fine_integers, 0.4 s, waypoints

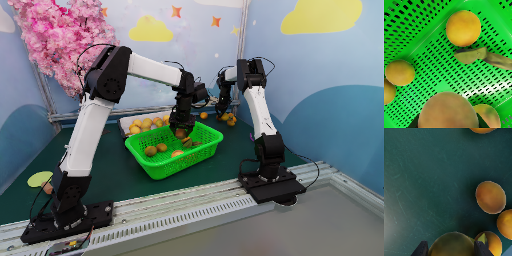R 525 -368 76, 30 -5 -95, 68 -68 25, 43. L 249 -52 109, 31 2 -95, -33 -94 -13, 47. Camera -402 90 432, 88 -26 -40, -28 -96 0
52517,-36835,7570,27123,11581,3857,4346,24900,-5180,10880,-29780,5345,-4717,4728

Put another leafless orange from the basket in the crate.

51342,-30662,13689,26467,12791,5357,3813,27119,590,14801,-30035,4497,-5258,4140
